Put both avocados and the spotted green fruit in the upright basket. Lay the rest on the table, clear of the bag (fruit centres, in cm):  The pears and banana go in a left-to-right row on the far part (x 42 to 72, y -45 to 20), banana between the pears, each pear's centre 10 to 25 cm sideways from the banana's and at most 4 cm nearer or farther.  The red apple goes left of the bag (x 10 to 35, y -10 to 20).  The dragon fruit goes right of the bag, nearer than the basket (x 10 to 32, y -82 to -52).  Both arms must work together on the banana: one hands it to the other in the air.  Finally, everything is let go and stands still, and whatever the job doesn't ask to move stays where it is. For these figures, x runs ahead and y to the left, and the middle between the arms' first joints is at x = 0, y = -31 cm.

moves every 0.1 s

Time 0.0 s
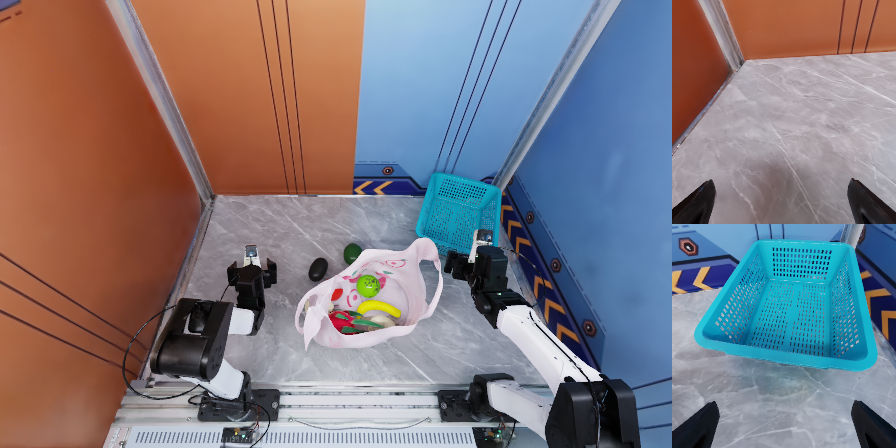C551 R594685374518553583597504476096 L429707379478539590597514518095

R493501496499499499500
R487501492497498499500
R478502486495496498500
R475501482493496497500
R472501479492495496500
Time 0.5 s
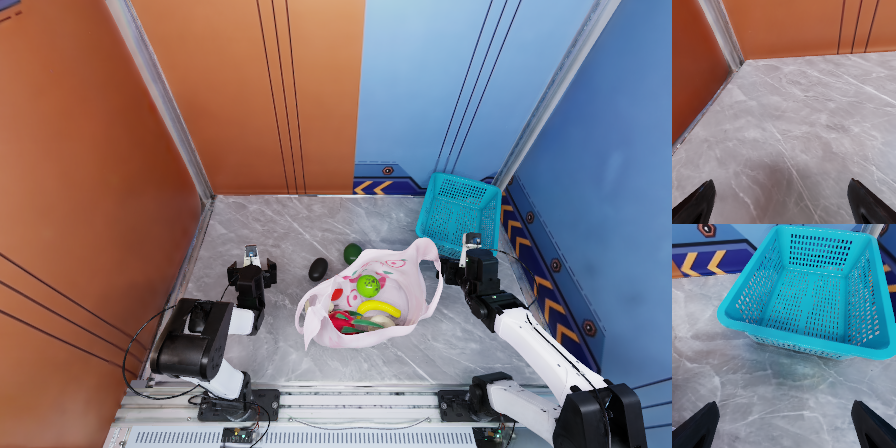C551 R585687370513558580599501484096 L429707379478539590597514518095

R471501477490495495500
R470498477490494495500
R469494478490494495500
R470495477489493495500
R470497476488492494500
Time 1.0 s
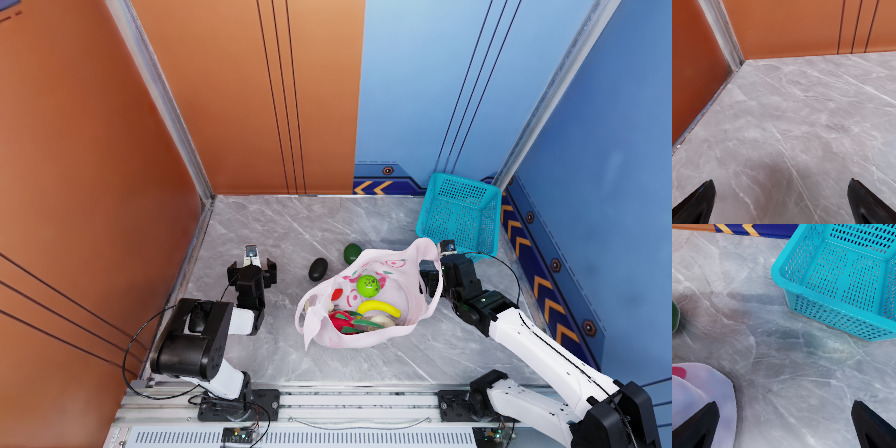C551 R569688361504568573600493500096 L429707379478539590597514518095

R470500476487491494500
R470503475486490494500
R470502475486489494500
R469502475486488495500
R467502474487486496500
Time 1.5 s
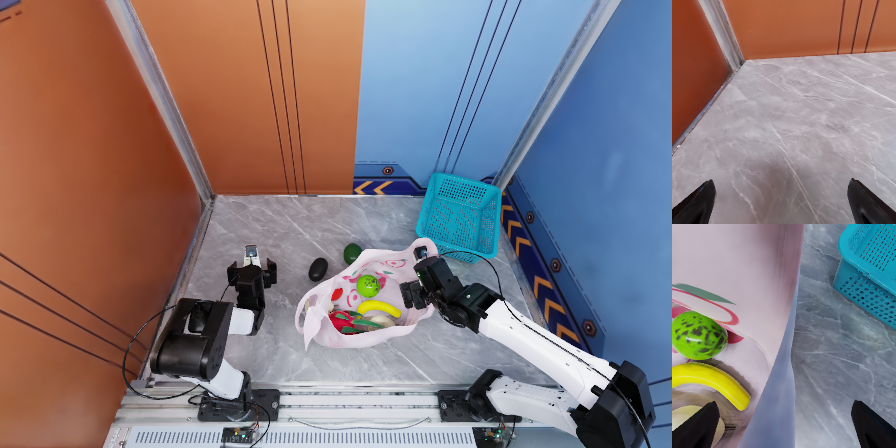C551 R555689353497579561597488520096 L429707379478539590597514518095

R465503473486485497500
R464503472487484498500
R463502473487484499500
R463502473488484500500
R463501473488484500500
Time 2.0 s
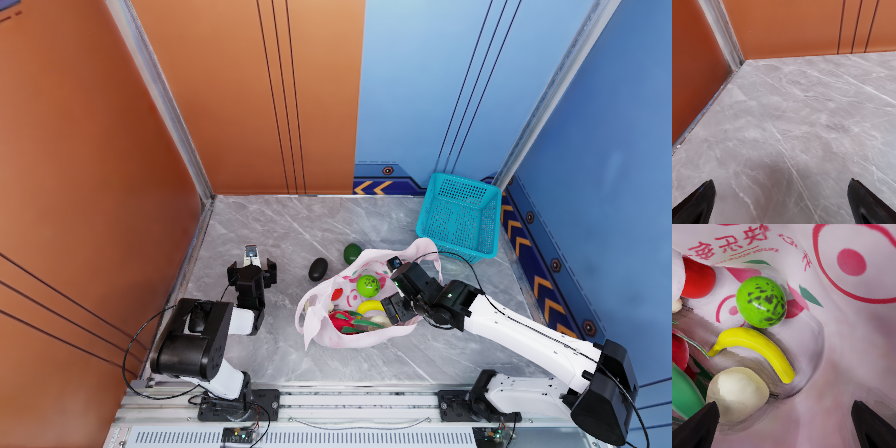C551 R539691343487587547590490543096 L429707379478539590597514518095

R463501473489484500500
R463501474490485501500
R475500481493490501500
R478500483494491500500
R480498485495492500500
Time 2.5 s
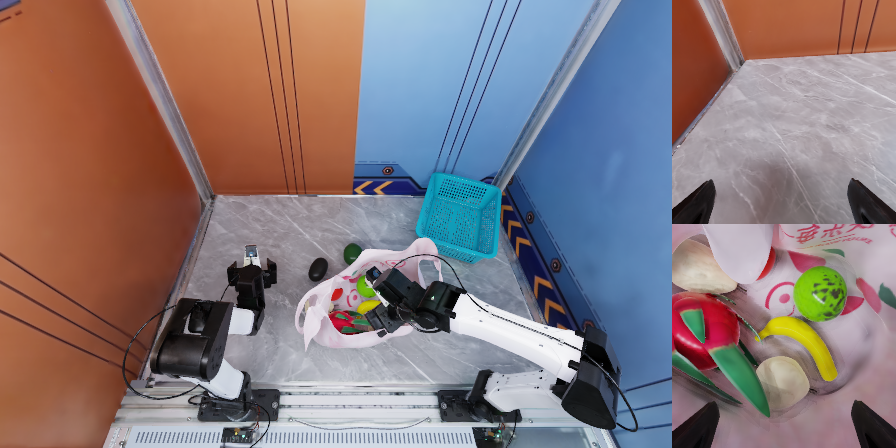C551 R528693336480591536582496557096 L429707379478539590597514518095

R479498487496493500500
R482498488496494501500
R485498489497495501500
R486498491497495501500
R486497492498496501500
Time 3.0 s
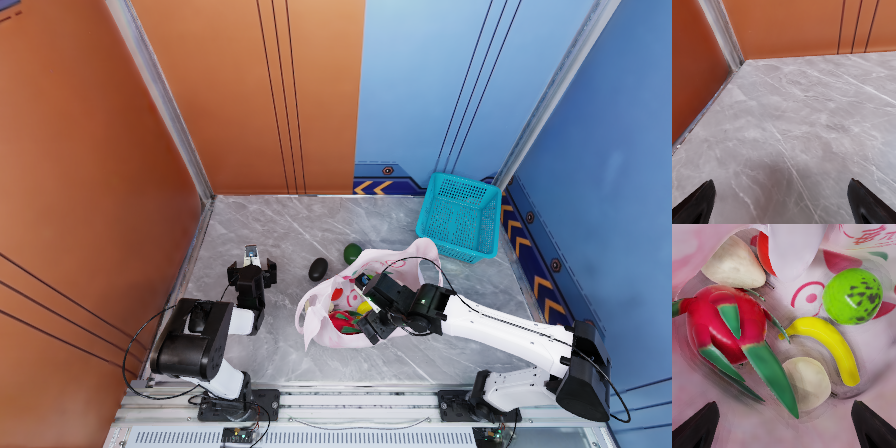C551 R522693332477592531578498563096 L429707379478539590597514518095

R490497495498497500500
R490496495
R490496495499498501500
R489497494498498501500
R489497494
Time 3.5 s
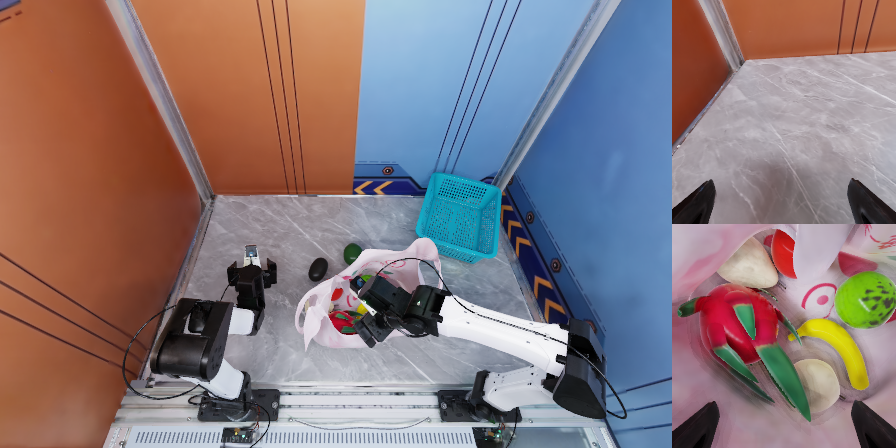C551 R519694330476592530576499565096 L429707379478539590597514518095

R491497496
R493496497
R495496498
R496496499
R496496499
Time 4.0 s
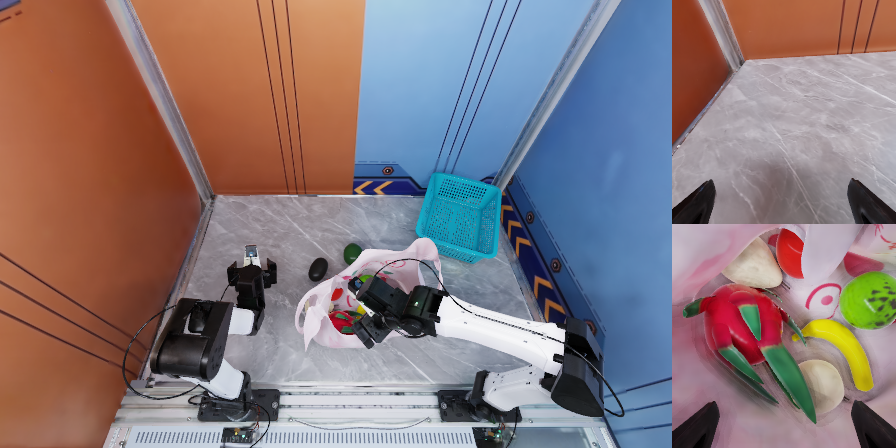C551 R518694329475592529575499566096 L429707379478539590597514518095

R496496499
R496497499
R499499498
hold
R502501499
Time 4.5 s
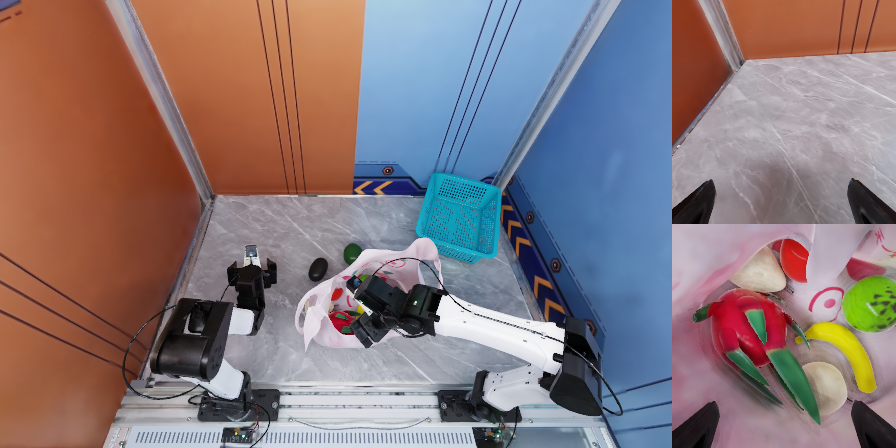C551 R517693329474592529576501565096 L429707379478539590597514518095

hold
hold
hold
hold
R501502508498502500500
R501505515496505499500
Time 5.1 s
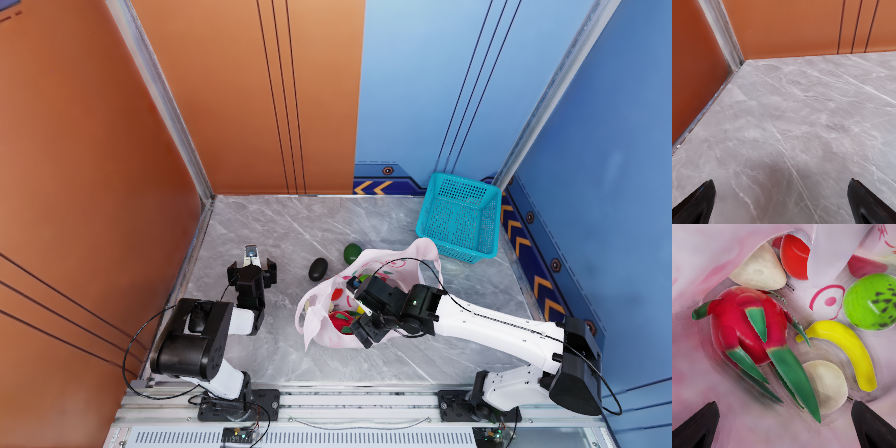C551 R517693329475593528576501565096 L429707379478539590597514518095

R502508523493510499500
R505511529491514498500
R506511530488518497500
R506512529486520497500
R506512527486521496500
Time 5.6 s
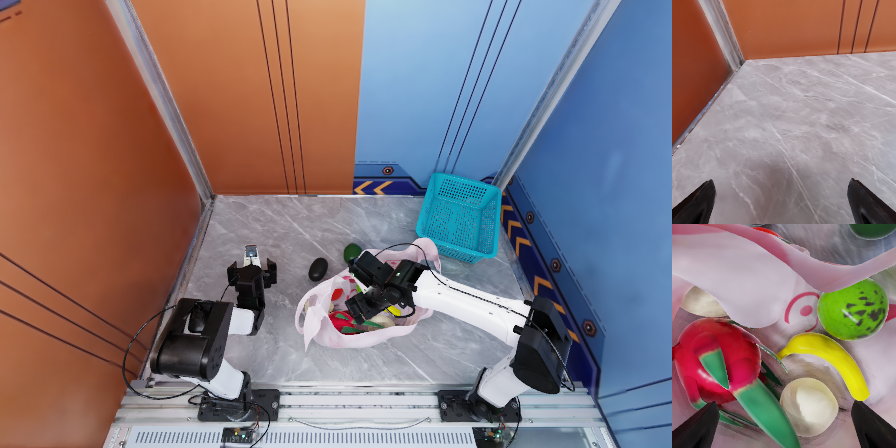C551 R517697341482596522586505550096 L429707379478539590597514518095

R509513525485522496500
R510514523485523495500
R511514523486524494500
R511516523486525492500
R512517523486525491500
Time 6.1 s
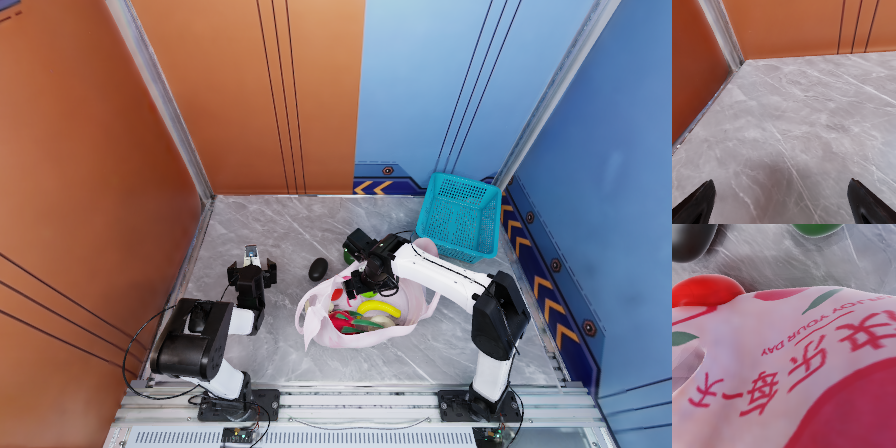C551 R518702355492599509598506520096 L429707379478539590597514518095

R514521524487524491500
R516523523487522491500
R515517512490516493500
R513517508493510495500
R511516504495505496500
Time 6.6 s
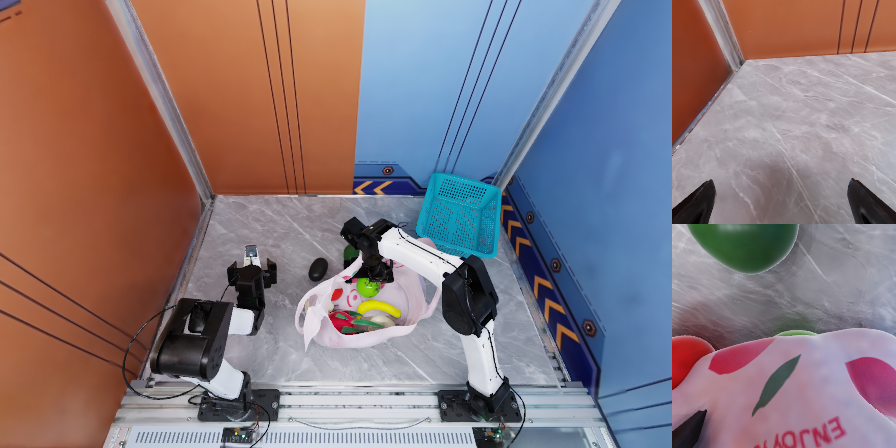C551 R521709364500600501600500498096 L429707379478539590597514518095

R509515506496503497500
R508518506497502498500
R508517504498501498500
R506515502
R507517500
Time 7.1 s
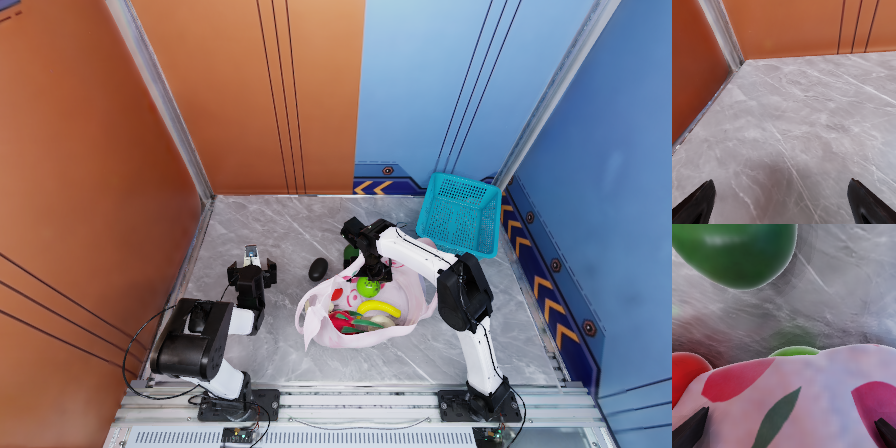C551 R521712367499600500600501496096 L429707379478539590597514518095

R508516498497500498500
R509518497496500497500
R510519496496500497500
R510520496496500497500
R510517495497500497500
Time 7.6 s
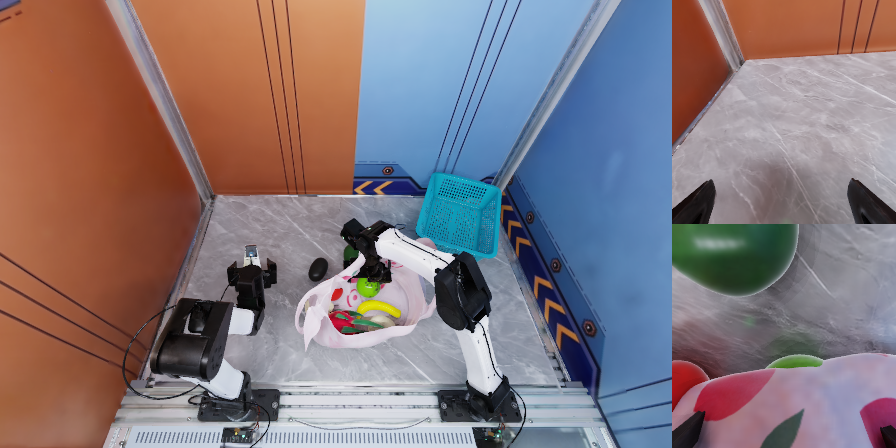C551 R521715367500600500600500496096 L429707379478539590597514518095

R509515496497500497500
R509513495497500497495
R508512496497500497495
R509512495497500497490
R509512495497500497490
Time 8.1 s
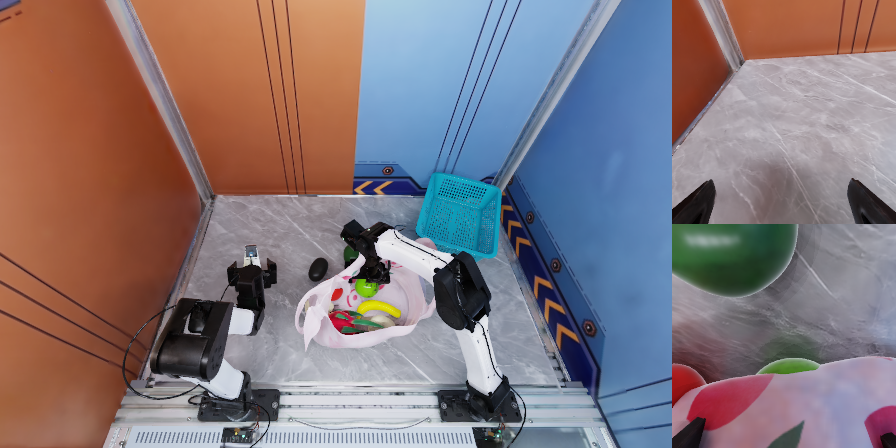C551 R521716367500600499600500496086 L429707379478539590597514518095

R508510496497500498490
R506507498498500498490
R503502499499500499490
R501500499500499500490
R501500499500499500490
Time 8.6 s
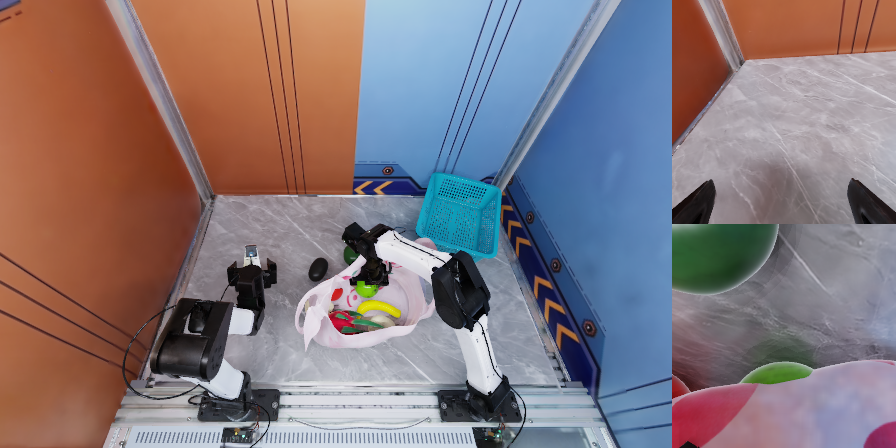C551 R523719366502600498600498495070 L429707379478539590597514518095

R501500499500499500490
R501498499500499500490
R501498499500500500490
R500498499500500500495
R500498499500500500495
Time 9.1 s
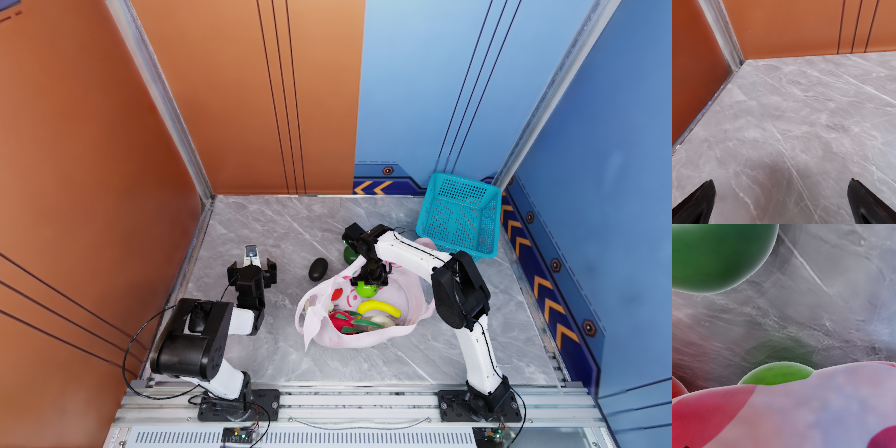C551 R523719366502600497600498496067 L429707379478539590597514518095

R500498499500500500495
R501498499500500500505
hold
R502491501
R504484503
R506473507
R508463509
R508453513504501501500
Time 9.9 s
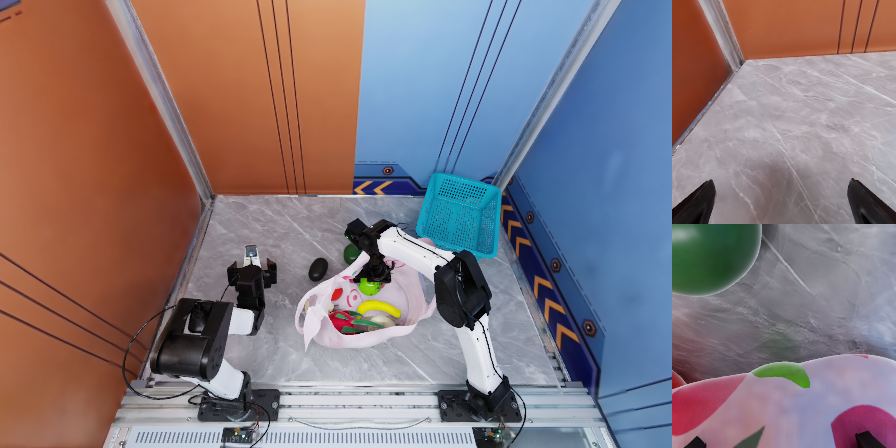C551 R525715367503600496600497495067 L429707379478539590597514518095

R509448514505502500500
R512445514506502500500
R515443516507502499500
R521446518508503498500
R524449519508503498500
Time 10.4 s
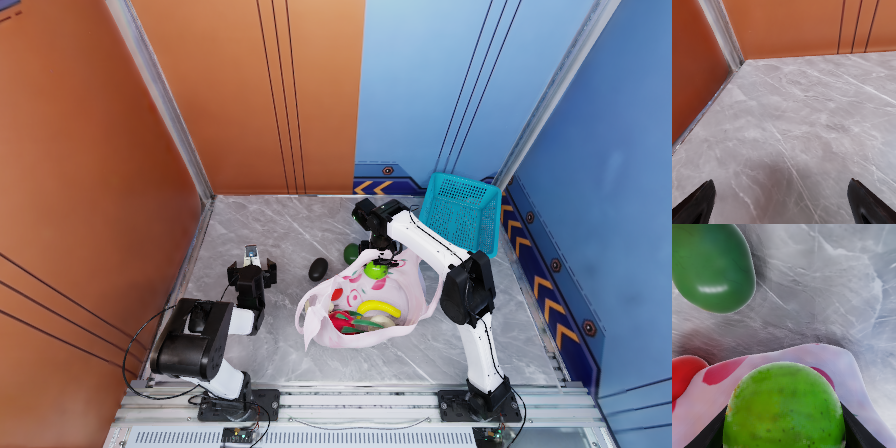C551 R529699373503600500600497492067 L429707379478539590597514518095

R528454521509503497500
R530457524509503497500
R532463527509503497500 L502495495
R533468529509503497500 L503490490
R534479530508503496500 L506481484
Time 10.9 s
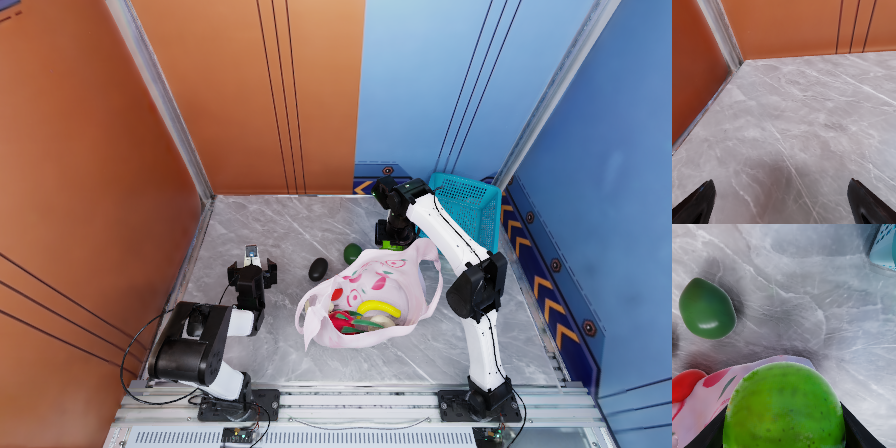C551 R541685383504599510599497485067 L430705378479538590597514517095

R534488531508503495500 L506475481
R533495533508503495500 L510474479498499500500
R533498535508502496500 L512478478494499500500
R532497538510503497500 L519487475490500500500
R532495542512503497500 L523492475488500500500
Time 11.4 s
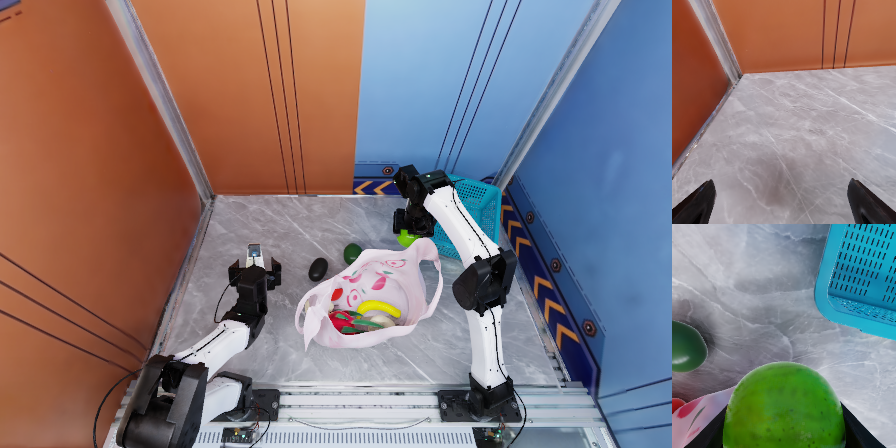C551 R556684392509599514598494480067 L437693371482538591598514513095

R531494543513503497500 L527497473486500500500
R530494545514503497500 L526502471485500500500
R530495545514503497500 L524503469485500500500
R531495545514503497500 L523503469485499500500
R532493546514503498500 L523503469485500500500
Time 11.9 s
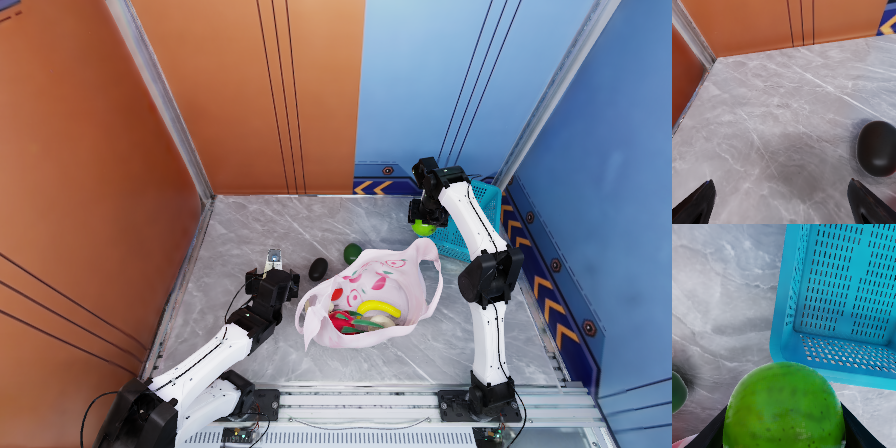C551 R569684403513597522596494474067 L452692361490552585599515502095

R532492546514503498500 L523502469485500500500
R532492547517503498500 L521503468485500499500
R532493546520503498500 L521503468485500500500
R532495545521503497500 L522503469485501500500
R532489546521503497500 L522504469485501500500
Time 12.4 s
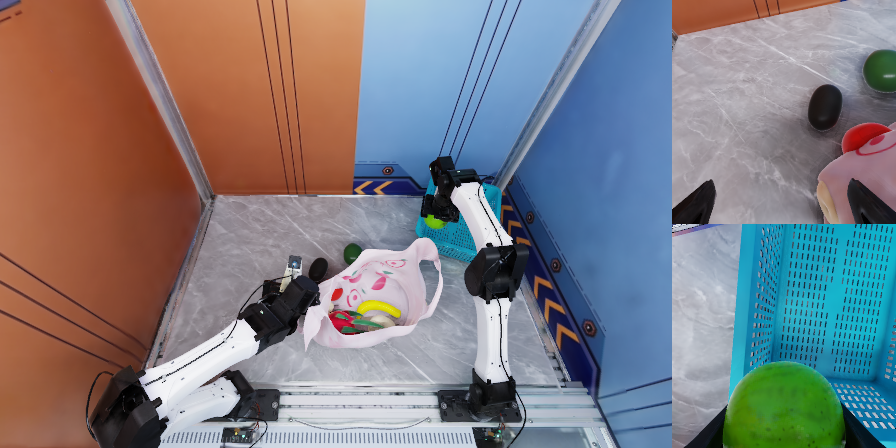C551 R581689413515595529595494469067 L465691351499564577599512491095

R532478550524503498500 L522503469486502500500
R532477551523503498500 L522503469486502500500
R532488549521503498500 L524504469486503499500
R530499547518503498500 L525504469486504499500
R527512545514503498500 L525505469486504498500
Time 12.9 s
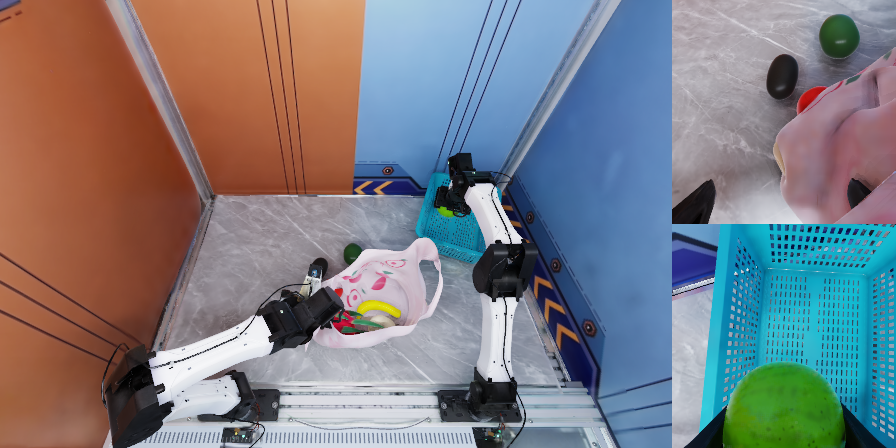C551 R594688425518588543593499464067 L478691340506575566598509481095

R524522542510503498500 L526505469487504498500
R521528539508502499500 L526506470488504498500
R519524537509502499500 L526508471488504499500
R516518534512502499500 L523510474490503499500
R514514533514502499500 L519512477491502499500
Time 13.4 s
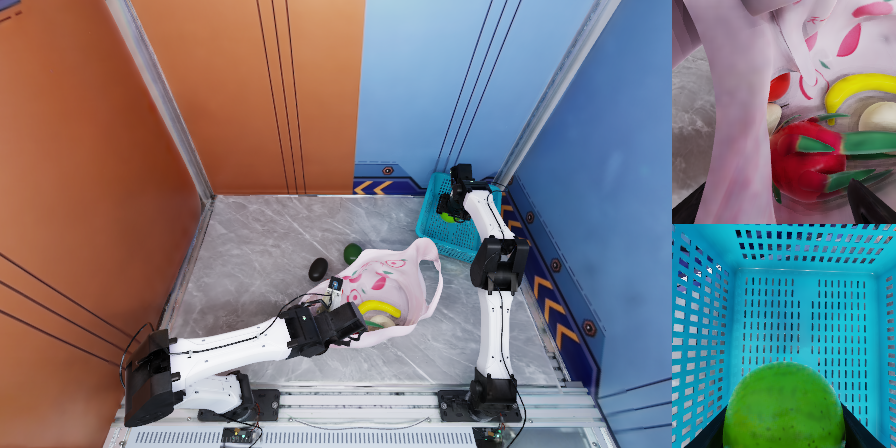C551 R603704432521589542592497461067 L491694329514583554595503470095

R508507529513501499500 L510509484494501499500
R507509526511501499500 L507509489495500499500
R506509525511500499500 L506510492496500499500
R506512522509500499500 L506511493496500500500
R507513520508500500500 L504513493497500500500
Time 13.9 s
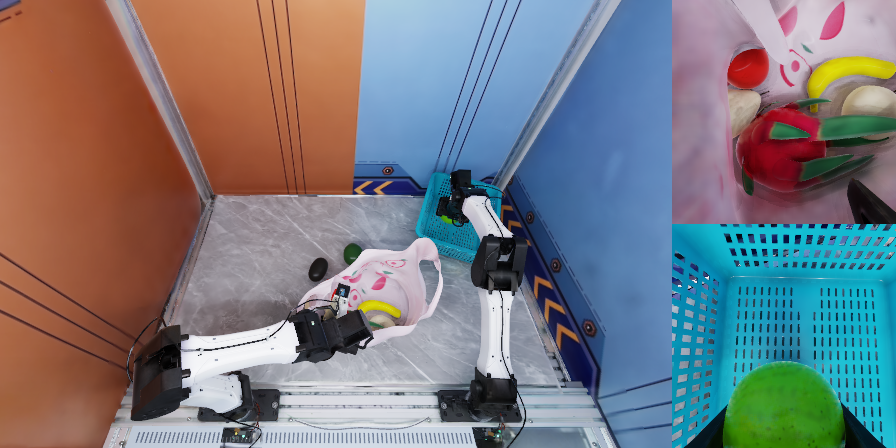C551 R606711436521586546592498460067 L496697324518586548595498467095

R506509520508501500500 L501513495
R505507519508500500500 L498513495498500501500
R504505518507500500500 L497513496498500502500
R502503517507500500500 L496511496498500502500
R503504517507500500500 L496509497498500502500
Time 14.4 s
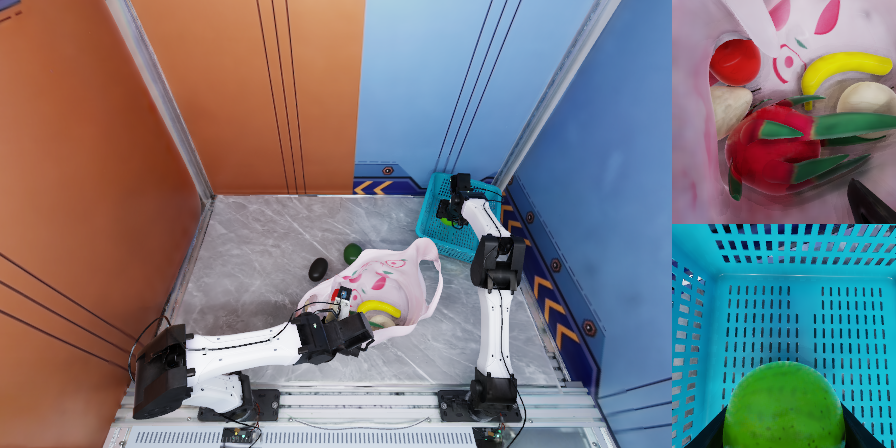C551 R607715438522586546592499460067 L497700324520586547594496467095

R503502517507500500500 L495507497498500503500
R504503517507500500500 L495507497498499503500
R503503516507500500500 L494506497499499503500
R502501515507500500500 L494506498499499503500
R502500515506500500500 L494505498499499503500
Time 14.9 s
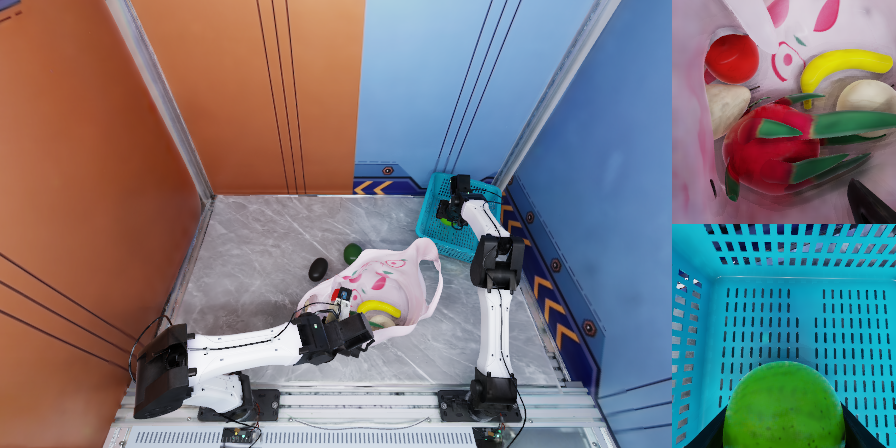C551 R608717439522585547592499460067 L497701323520586546594496467095

R502499514506500500500 L494504498499500503500
R501499513506500500500 L495503498
R501498513506500500500 L496502499
R501499512505500500500 L497501499
R501499509504500500500
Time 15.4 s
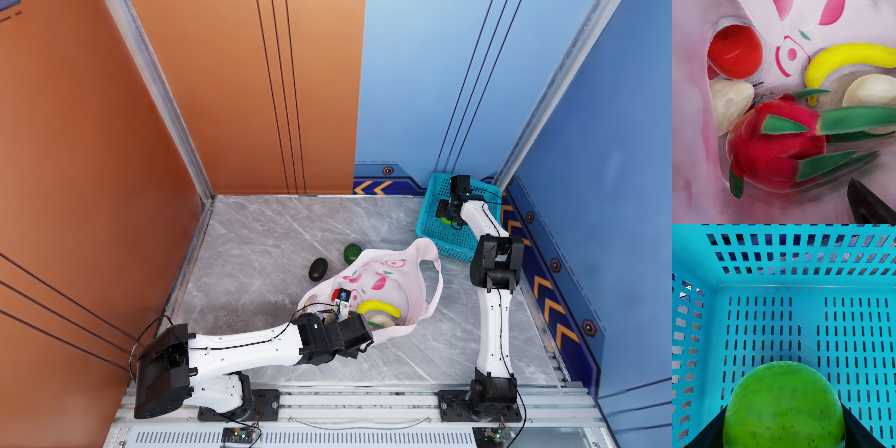C551 R608717441522584550592500460067 L496701323518587546594498467095

R500498506
R500498504
R500498502
R500498501
R500498500
R500498500
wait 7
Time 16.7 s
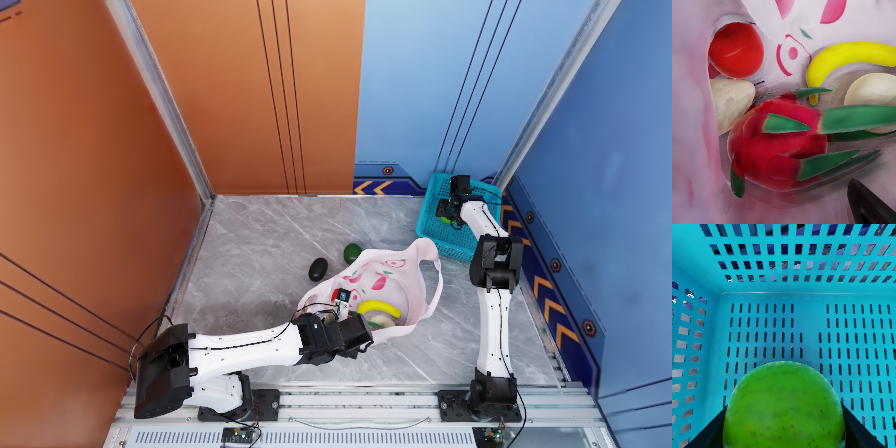C551 R608717442522583552592501460067 L496701323517587546594498467095

R500499500500500500524 L500500508498500501500
R500499500500500500524 L499500515496500501500
R500499500500500500515 L499500525492502503500
L501498532489503504500
R499492497 L504495537485505504500
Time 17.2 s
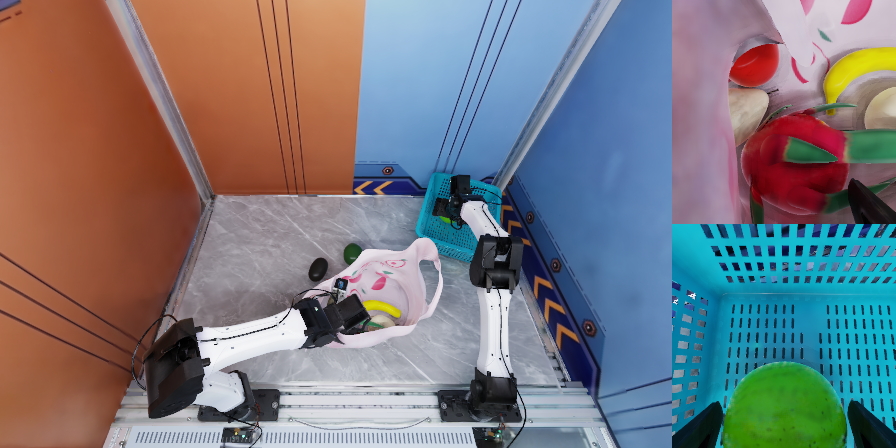C551 R608717442522583552592501460090 L494703331512591539595500470095

R498485494 L504496538482508505500
R496475489 L502499538478509506500
R494464485 L500502536476510507500
R490452480 L499505533476511507500
R486444476501498500500 L497508530476511507500
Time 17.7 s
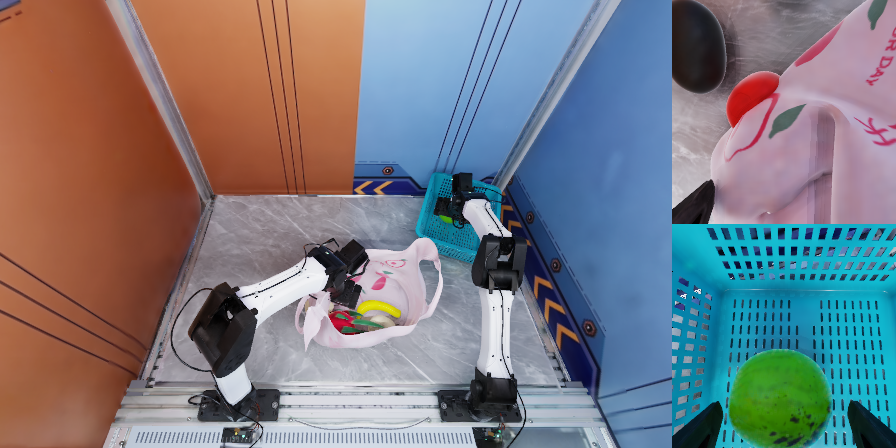C551 R608713440522584551592501460090 L494702348506598518594500467095

R483446472501497500500 L496513527478510506500
R477453469500495500500 L495517524480508505500
R470464465499494500500 L494521516485506503500
R467472465499493500500 L495522510490505501500
R475480473499495500500 L497515503494503500500
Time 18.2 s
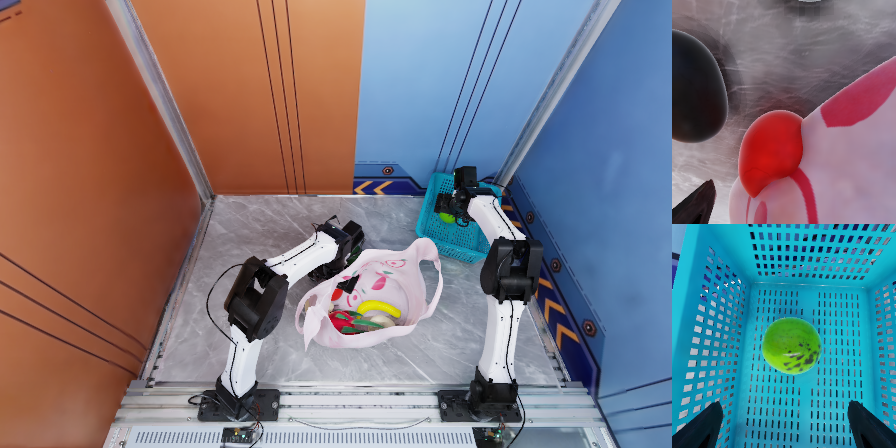C551 R600697429519583552594501465090 L493710360500600498592499460095

R478482477500495500500 L500514502497502499500
R481484479501496500500 L501516502498501499500
R482488478501497500500 L500517501
R481485482502497500500 L500518501
R482483487504497500500 L500516501
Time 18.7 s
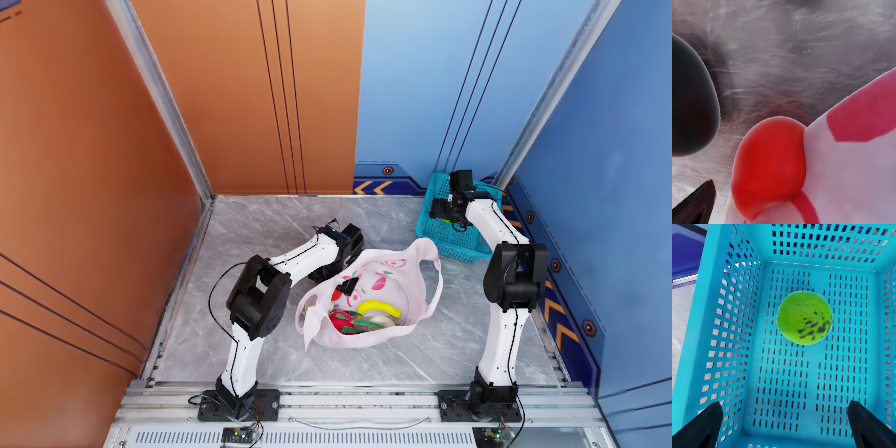C551 R595696422517585551595500469090 L492714360499600497591499459095

R485484489504498500500 L500513501
R487486489503499500500 L500512500
R489486490503499500500 L500510500
R489487490503499500500 L499509500
R489487489503499500500 L499508499497500499500
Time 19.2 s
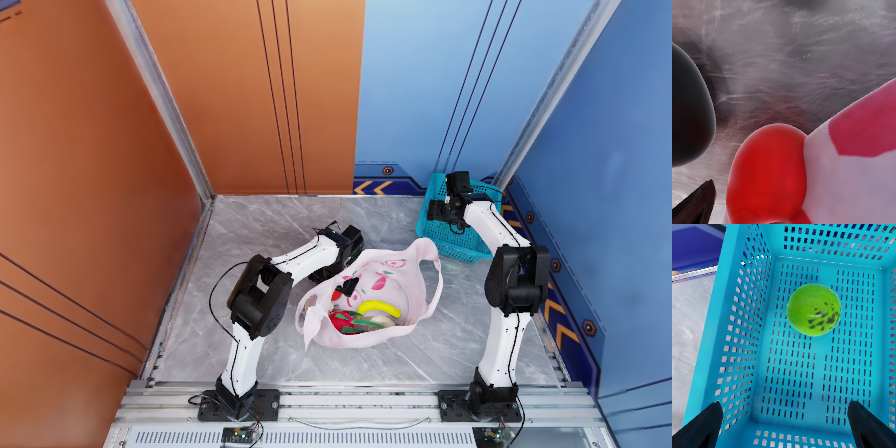C551 R591695420516584551596500471090 L493715360500600497591499459095

R490487490503500500500 L499508499497500499500
R492487492503500500500 L499508499497500500495
R494488494503501500500 L498507500497500500495
R496489494503501500500 L498506500497500500490
R496490494503501500500 L499503500499500500490
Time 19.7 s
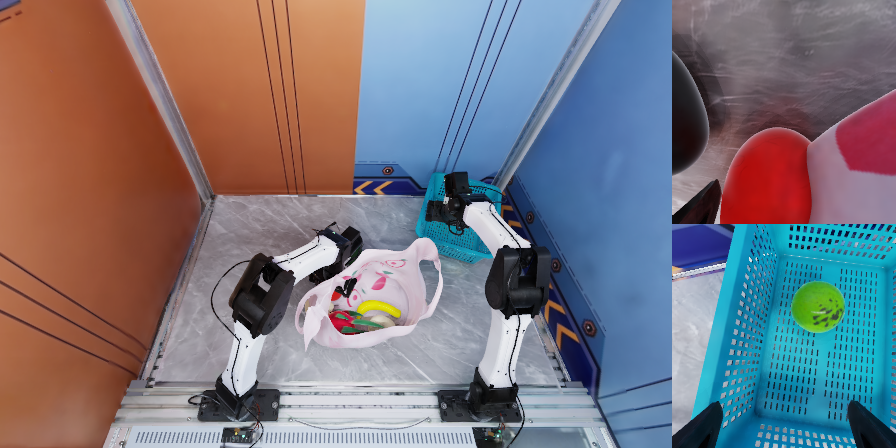C551 R590694418515584552596500472090 L492717360500600495591498459085

R496490494503501500500 L500500500500500499490
R496489495503501500500 L502499500500500499490
R497489497503501500500 L501499500500500500490
R499492499503501500500 L500499500500500500490
R501498499 L500499500500500500490
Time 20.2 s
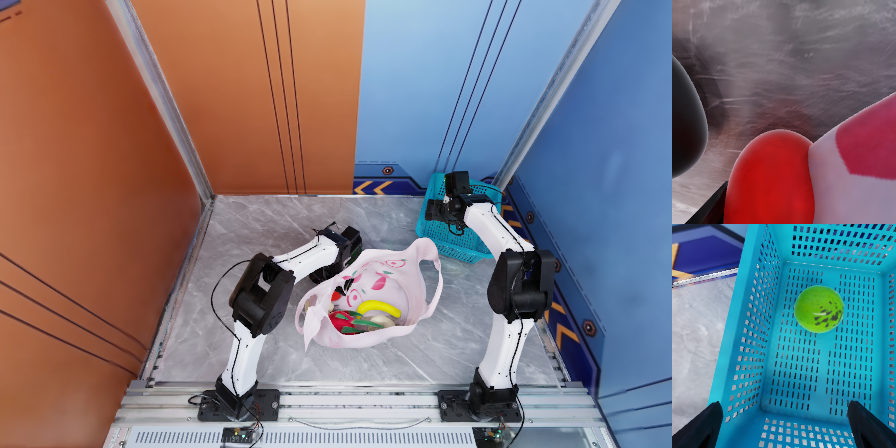C551 R588690417515583554596501472090 L493718360501600495591497459067

R502503499 L500499500500500500490
R501503500 L500499500500500500490
R501503501 L500499500500500500490
R501502500 L500499500500500500490
R500503500 L500499500500500500495
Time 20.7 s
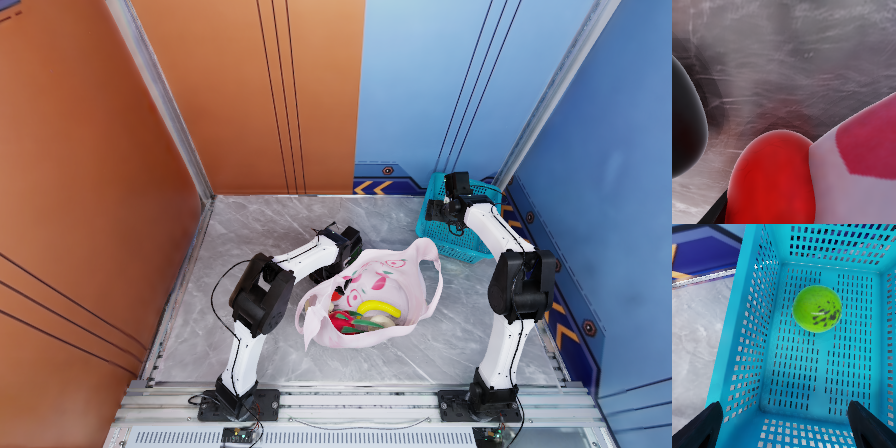C551 R589691417515582555596501472090 L493718360501600495591497459058

R500503500 L500499500500500500495
R500503500 L500499500500500500495
R500503500 L500499500500500500505
R501503500
R496502494498499500505 L498492499
R491501488496497500505 L496485498
R484498480494494500500 L492476497
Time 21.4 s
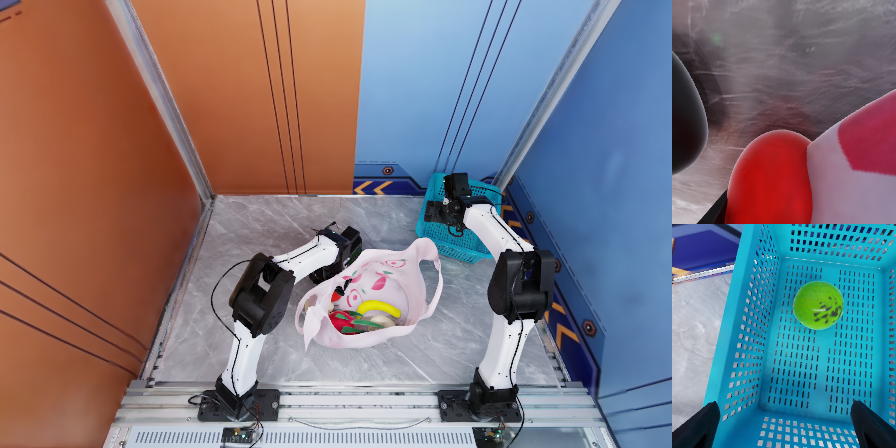C551 R588692417515583554596501472095 L492717359500600494591498459058

R478494474492491501500 L490466497
R473489466490488501500 L484458495502498499500
R471487462489485502500 L480452492503497498500
R469489458487483503500 L474454488503495498500
R468493455485481503500 L469461485502494499500
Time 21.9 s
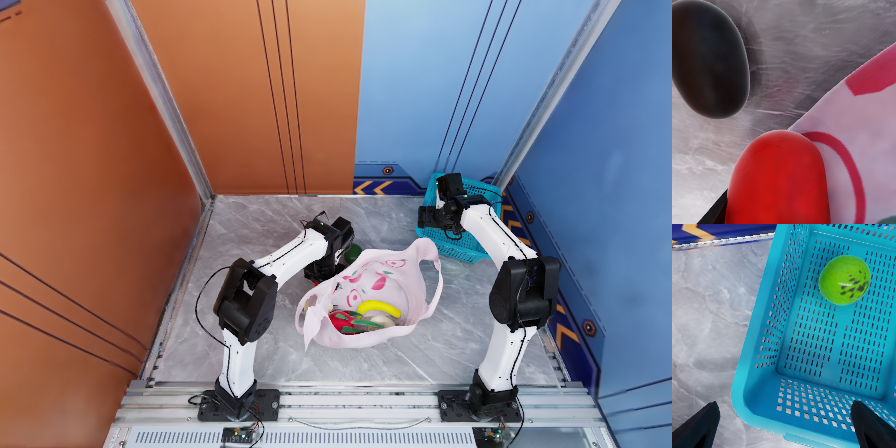C551 R579689408509587548598500483095 L487706358501600495592497461058

R468495453483479504500 L464472480500494500500
R467496452482478504500 L460482476498493501500
R467494452483477506500 L459488475498493501500
R466490453484476507500 L460490476499493501500
R466486455486475509500 L461494477500494500500
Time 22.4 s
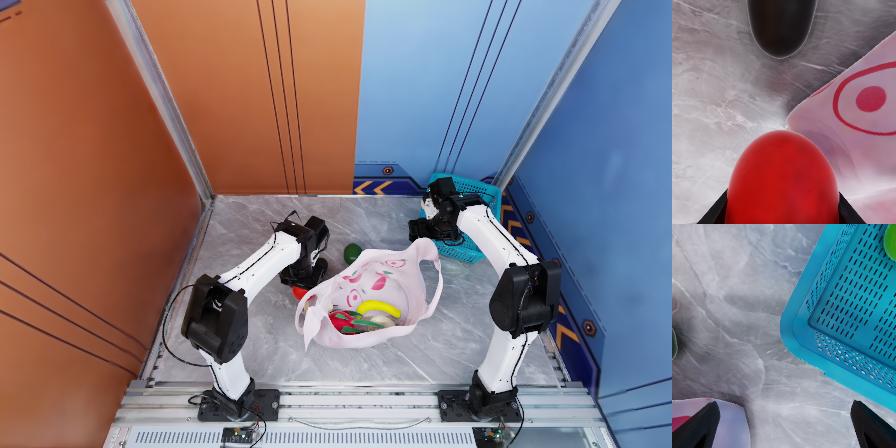C551 R567690393495595530600503507095 L470698350501600494596497472058

R465484455487474510500 L462497479501494500500
R465485454487473511500 L462502480501494500500
R464487453487473512500 L463505482502494500500
R464488453488473513500 L465511484502495499500
R464489453488473514500 L467515485503496499500
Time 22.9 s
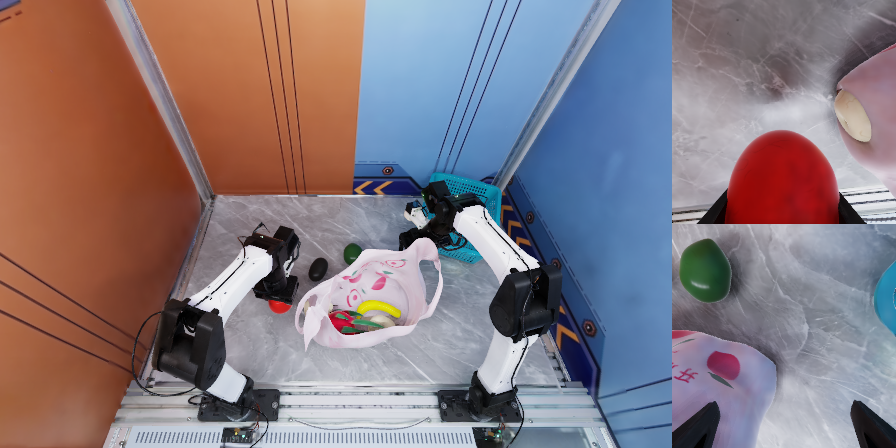C551 R555688380479597513593516534095 L454700341501600492598497482058

R464491452489473515500 L472521489503497499500
R465494450489473516500 L478524492503498499500
R465497448488473517500 L484525497504499499500
R466499447488474518500 L488525499504500499500
R465499448489474519500 L492522501505501499500
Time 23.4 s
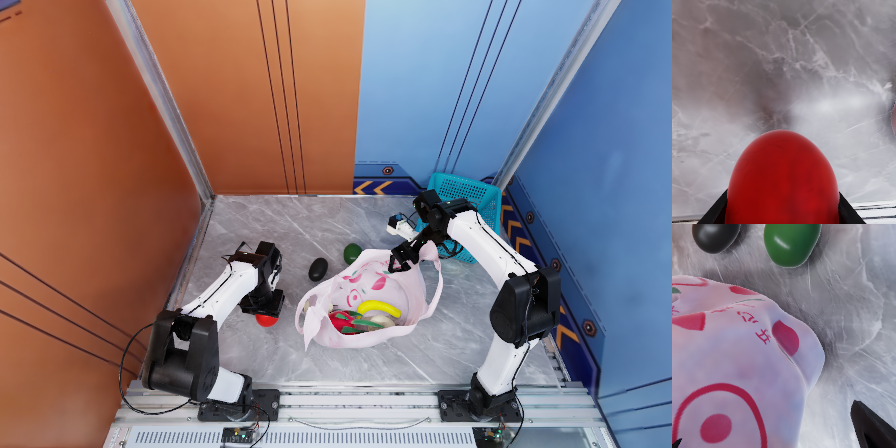C551 R543689366463593496576532557095 L446710336502600491599497486058

R465499448490475520500 L494520503505501499500
R465498450491476521500 L495516504505501500500
R465497451492477522500 L496514504505501500500
R465497453494479523500 L497509504504501500500
R464496455495480523500 L497505503503500500500
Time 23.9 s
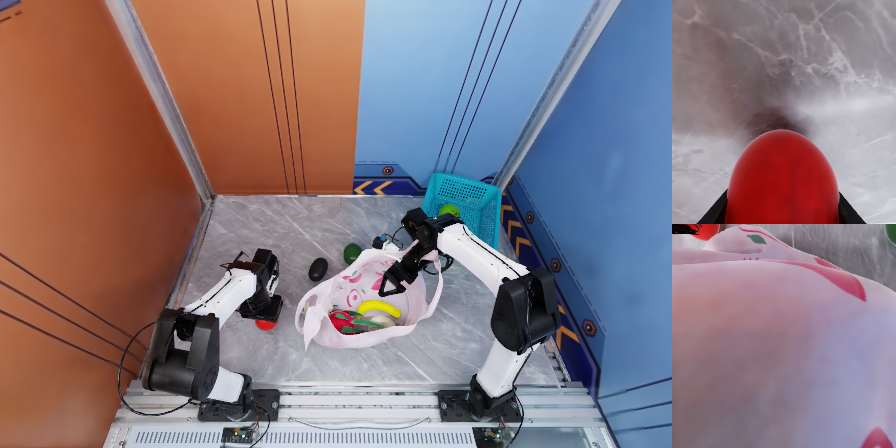C551 R531693351450584478551549570095 L444716336502600493599497485058

R465495456495482523500 L498502503
R465494459496484522500 L498502502
R475493469496489518500 L499502500
R477491473496491517500 L499502500
R480491476496492516500
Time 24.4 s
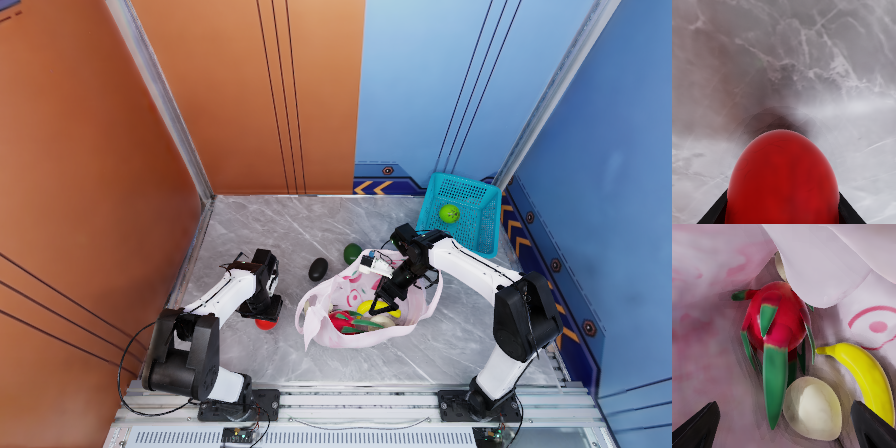C551 R522695340441575469532556576095 L444717336503600494599497485058

R482492475495492514500
R483492475495493512500
R485491478495494511500
R487491480495495510500
R489490481495496509500
